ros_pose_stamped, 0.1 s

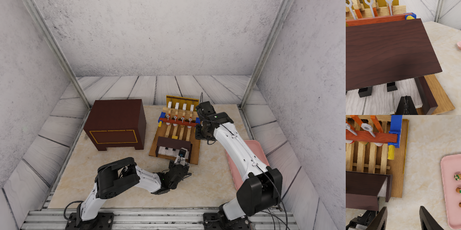R 330 -220 215, 40 -2 -92, -11 -99 -2, 45. L 297 -124 65, 89 -35 -29, -38 -93 -5, 0. Camera -129 -73 881, 67 1 -74, 0 -100 -1
right_pose: {position: {x: 0.3305, y: -0.2205, z: 0.2154}, orientation: {x: 0.978, y: -0.054, z: 0.203, w: 0.001}}
right_gripper: {position: 0.0453}
left_pose: {position: {x: 0.2971, y: -0.1239, z: 0.0650}, orientation: {x: 0.785, y: -0.167, z: 0.589, w: 0.096}}
left_gripper: {position: 0.0000}

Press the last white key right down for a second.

right_gripper: {position: 0.0456}
left_pose: {position: {x: 0.3000, y: -0.1259, z: 0.0650}, orientation: {x: 0.785, y: -0.144, z: 0.594, w: 0.101}}
